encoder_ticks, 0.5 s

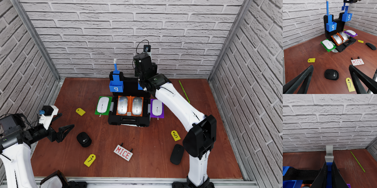R joints 35 109 112 -26 35 14, 508 -75 354, 94 -5 -34, -6 -100 -1, 10. L joints 37 51 49 -56 63 56, 239 292 246, 71 -57 -40, -63 -78 0, 91. Camera -119 -43 881, 63 -1 -77, 0 -100 2
2444,3290,3320,1757,2448,2209,10,2464,2631,2602,1414,2764,2684,91

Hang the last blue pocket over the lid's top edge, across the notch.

2443,3315,3322,1773,2446,2199,0,2464,2631,2600,1414,2764,2684,92
